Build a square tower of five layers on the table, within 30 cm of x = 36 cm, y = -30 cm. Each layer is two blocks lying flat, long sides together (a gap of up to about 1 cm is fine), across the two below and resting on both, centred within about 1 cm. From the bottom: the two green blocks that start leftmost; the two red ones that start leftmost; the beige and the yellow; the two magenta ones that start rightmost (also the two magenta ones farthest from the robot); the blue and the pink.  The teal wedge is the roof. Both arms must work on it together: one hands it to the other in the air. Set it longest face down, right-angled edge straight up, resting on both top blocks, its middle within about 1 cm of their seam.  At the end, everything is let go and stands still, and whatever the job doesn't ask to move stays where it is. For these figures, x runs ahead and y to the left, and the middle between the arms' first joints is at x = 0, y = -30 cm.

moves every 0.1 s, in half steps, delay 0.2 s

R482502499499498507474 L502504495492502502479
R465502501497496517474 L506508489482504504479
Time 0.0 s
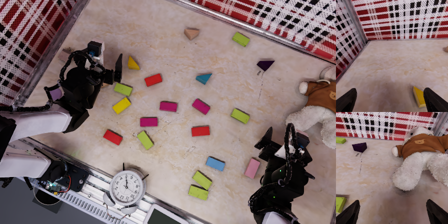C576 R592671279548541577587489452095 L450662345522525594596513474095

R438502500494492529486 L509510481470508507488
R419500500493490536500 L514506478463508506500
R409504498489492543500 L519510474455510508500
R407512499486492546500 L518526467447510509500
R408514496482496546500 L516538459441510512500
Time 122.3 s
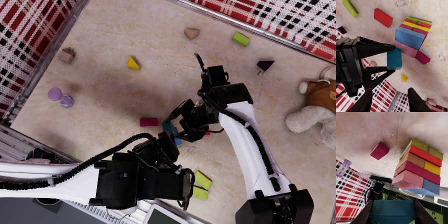C576 R501667283433571481556532424057 L499649272526580554420549466051

R488458488
R489464490
R493478490
R499492494
R500502496
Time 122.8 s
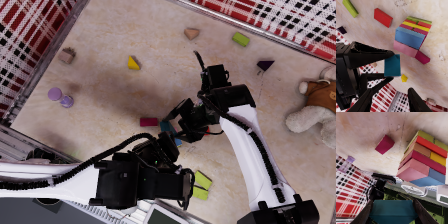C576 R499661282431571483555536425057 L499649272526580554420549466051

R501504497
hold
hold
hold
hold
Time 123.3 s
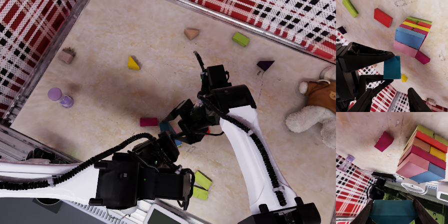C576 R499661281431571482555535424057 L499649272526580554420549466051

R501504502
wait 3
L503512505
L503522512
L507532519
L513532523
L517530527
L520532528
L518532525
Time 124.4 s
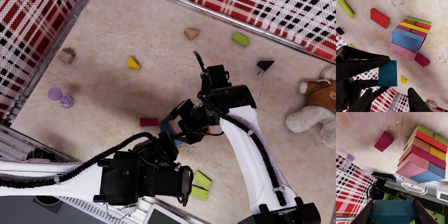C576 R499661281431571482555535424057 L499653274526580554420550466051

L516530521
L513520514
L510514508
L507512506
L505512506
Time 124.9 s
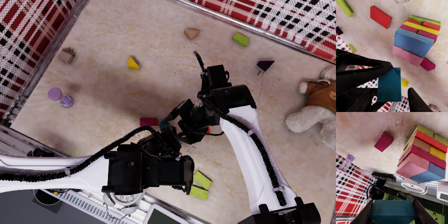C576 R499661281431571482555535424057 L501656277527580554420550466051

L503512507
L501510506
L500506504498498501471
L500502500500498500471
L500502500500498500484
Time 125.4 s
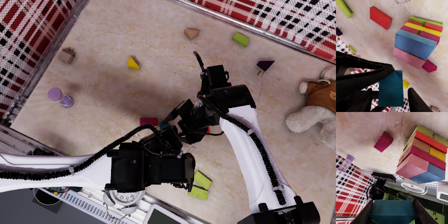C576 R499662281431571482555534424057 L502658277527580554420549466038

L501500502500498500493
L501500502500498500493
L502498499500498500493
L500498500
hold
R501496502500500500522
R501496502501500502522
R500496500500500500514 L500496500
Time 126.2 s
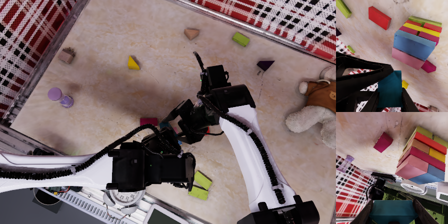C576 R499662281432571482556534424064 L502659277526580553420549465029

L503492501
L503490501
L503492501
R516490506 L500494500
R533480513 L500496500
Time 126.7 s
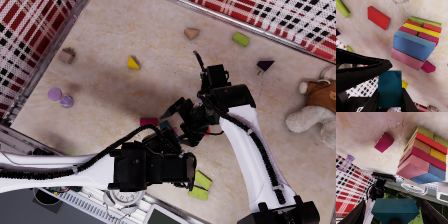C576 R499662281432571482556535424078 L502659277526581553420549465029

R541476516 L497488495
R551482514 L495480489
R562492506498498501500 L495480485495504503490
R572496502503498501500 L495484485491506509490
R581500500507496501500 L497494484481510516490
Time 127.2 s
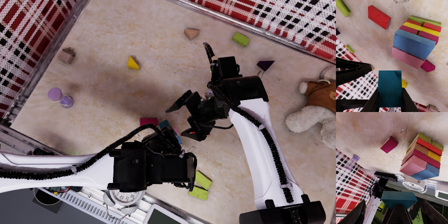C576 R506656286431571484555537425078 L501657277525581553420548464029

R585500502512496501500 L499506483472514524490
R585500502514496502500 L499524483466516531490
R579500503516494501500 L495536485463516535490
R555500499512494501500 L490534483469514528490
R545500497509494500500 L489530481468516526490
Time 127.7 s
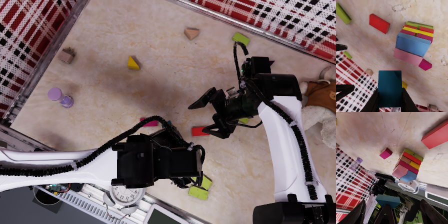C576 R522656288429570491553544427078 L504655276519589541415536462029

R539500498508494498500 L491528480465516525490
R530500497506496499500 L495524485470514521490
R521504497 L494528483468514521490
R514506496 L493530479462516522490
R506506495 L497532479455516523490
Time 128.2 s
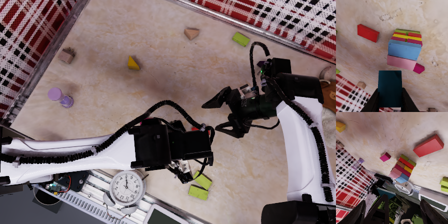C576 R529655289429570494554549431078 L504658276511596526410521462029

R504506494 L495534480455514523490
R505506496 L492530477463512519490
R505506496 L486528474472512515490
R505506496 L486526474476510511490
R505504497 L488526479480508509490
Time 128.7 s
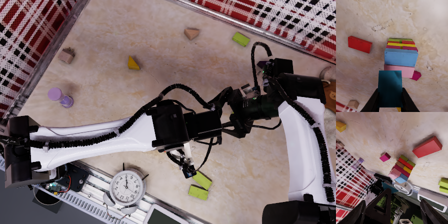C576 R529655289429570494555549432078 L505662275503600508407505463029

R504504498 L490532483482506508490
L491532485485506509490
L491526485485506507490
L490522487487506506490
L490520487489506505490
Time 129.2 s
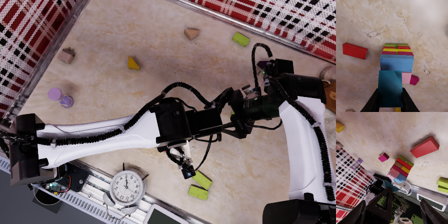C576 R530656288430571493555548431078 L505664274501600502407502464029

L490520489490504507490
L490520487490504507490
L490518489492504506490
L490512492494502505490
L494506496
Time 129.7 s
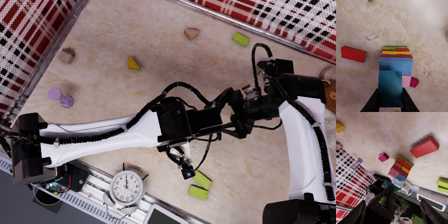C576 R530656288430571493555548431078 L505666273500600499406500465029

L497502497
hold
hold
hold
L494514501
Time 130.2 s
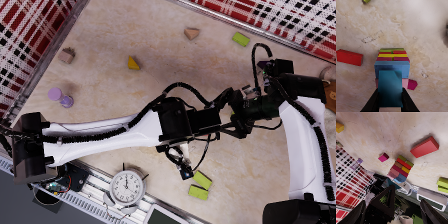C576 R530656288430571493555548431078 L504667272500600497406499466029

L492528502
L495528503
L507518506
L516504506503500492490
L516502506503500492490
L513500505504500494490
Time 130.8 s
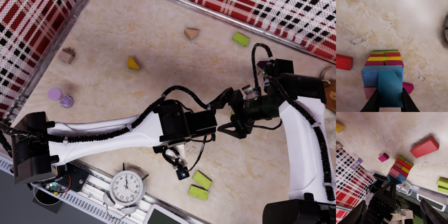C576 R530656288430571493555548431078 L501671272496600496406494466029

L513500505504500494490
L513500505504500494490
L513500505504500494490
L511500506502500495523
L511500504502500495523
L508500503503500497517
hold
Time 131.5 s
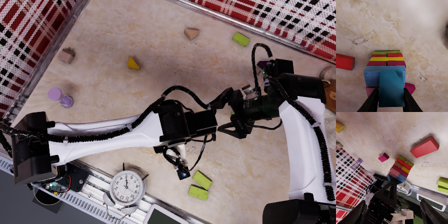C576 R530656288430571493555548431078 L503672272499600497406498466050

L496498500
L494498501
L493476499
L493454499
L492432497
L492420497
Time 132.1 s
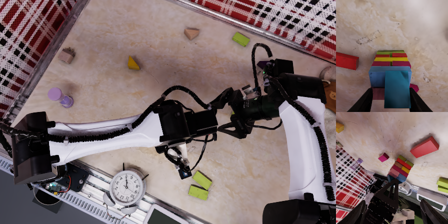C576 R530656288430571493555548431078 L503671273498600497406497466050

L470424492
L448428487
L438432485
L437434483
L452456487
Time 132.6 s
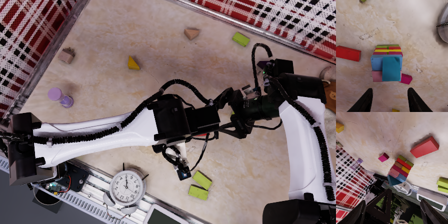C576 R530656288430571493555548431078 L500660272498600497406497466050

L470474492
L484486494
L489488496
L491488495
L491488495
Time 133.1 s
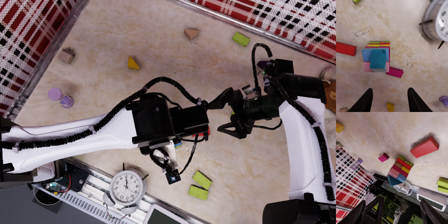C576 R530656288430571493555548431078 L495655271498600497406498466050

L492488497
L493490499
L496492500
L499496498
hold
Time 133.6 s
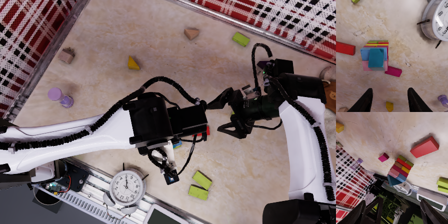C576 R530656288430571493555548431078 L494654271498600498406498466050

hold
hold
hold
hold
hold
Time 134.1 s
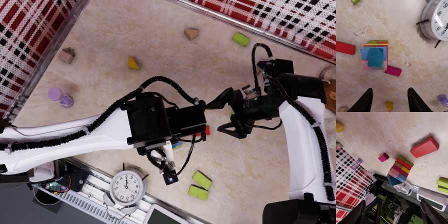C576 R530656288430571493555548431078 L494654271498600498406498466050

hold
hold
hold
hold
hold
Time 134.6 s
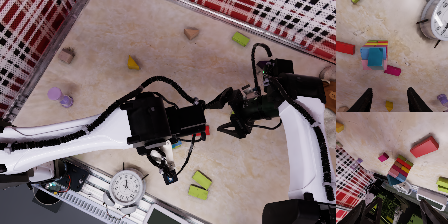C576 R530656288430571493555548431078 L494654271498600498406498466050

hold
hold
hold
hold
hold
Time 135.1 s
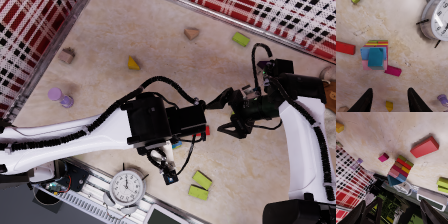C576 R530656288430571493555548431078 L494654271498600498406498466050

done
